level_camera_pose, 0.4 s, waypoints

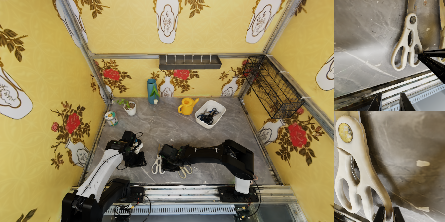R -16 864 259, -38 93 -2, 93 38 -1, 9. L -143 782 260, 40 92 -1, 92 -40 -1, 20. Camera 888, -1 77 63, 100 1 0
R496716315462593498593538499009 L464696315540592499592460499020

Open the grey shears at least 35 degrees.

R497718315464593499593536498000 L464696315540592499592460499019
